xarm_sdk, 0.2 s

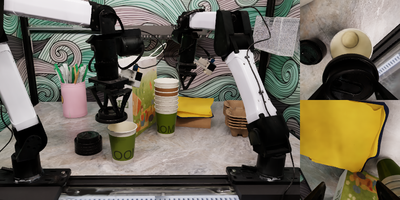R 438 -141 170, 15 6 -99, -99 -2 -15, 79. L 111 104 170, 4 -5 -100, -71 -70 0, 71. Camera -586 6 403, 96 -1 -28, -1 -100 0
right.set_servo_cartesian([438.0, -141.4, 170.4, -171.2, 3.4, -88.5])
right.set_gripper_position(718)
left.set_servo_cartesian([111.1, 103.8, 170.2, 179.9, -3.8, -45.4])
left.set_gripper_position(641)

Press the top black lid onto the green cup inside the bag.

right.set_servo_cartesian([428.9, -152.5, 154.1, -176.3, 0.4, -92.5])
right.set_gripper_position(724)
left.set_servo_cartesian([111.0, 103.9, 170.1, 179.9, -3.7, -45.4])
left.set_gripper_position(615)
